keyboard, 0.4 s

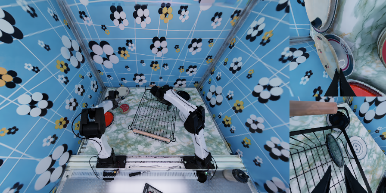R 206 626 457, 53 77 36, 77 -25 -59, 28. L -320 728 509, -34 78 52, 48 62 -62, 4. Camera 798, 0 77 64, 100 0 0

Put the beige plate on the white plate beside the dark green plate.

R> f1 L> a2 f2 x4
